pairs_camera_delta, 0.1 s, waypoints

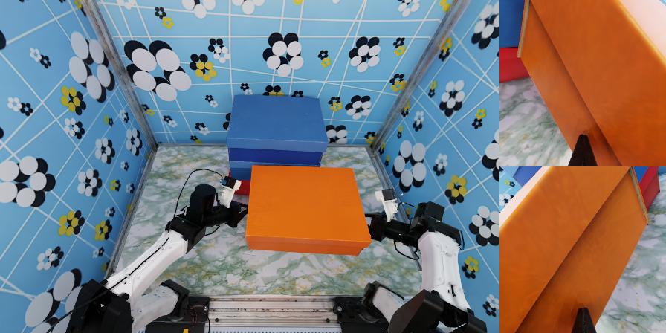R 341 163 740, -72 -19 66, 68 -3 73, 0. L -6 141 771, 81 -6 59, 59 11 -80, 0. Camera 885, 0 -63 -77

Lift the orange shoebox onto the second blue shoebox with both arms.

R: position x=-31 y=-40 z=-59 rotation rx=+0.7 ry=-6.2 rz=+1.5 grip=+1 | L: position x=+9 y=-31 z=-70 rotation rx=-0.1 ry=+9.1 rz=+2.0
